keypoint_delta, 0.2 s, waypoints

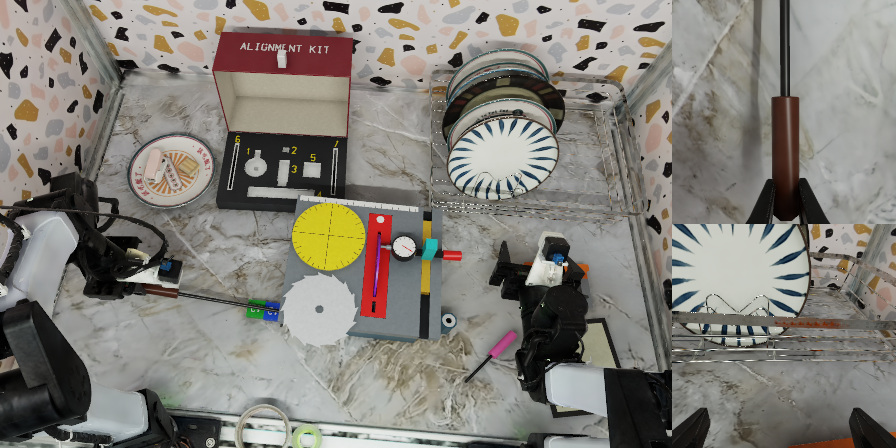R 360 799 330, 17 26 95, 99 -5 -16, 93. L -328 809 266, 20 98 -6, -11 -4 -99, 17. Camera 887, 1 90 43, 100 -1 0

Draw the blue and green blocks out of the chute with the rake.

R500500500500499500500500500 L488476500488503522485501489
